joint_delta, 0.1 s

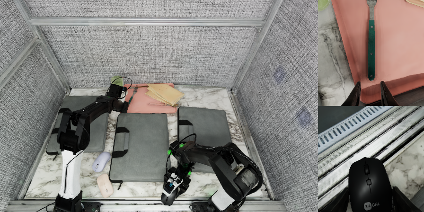R joints 36 93 40 -52 -41 -111, 78 -112 26, -54 41 -73, 62 78 -1, 63. L joints -14 132 101 -27 0 0, 551 159 43, 52 -14 -84, -26 -97 0, 28. Camera -116 -54 887, 63 0 -78, 0 -100 0

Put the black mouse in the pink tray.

R481422550365501560486 L502382432478506504501
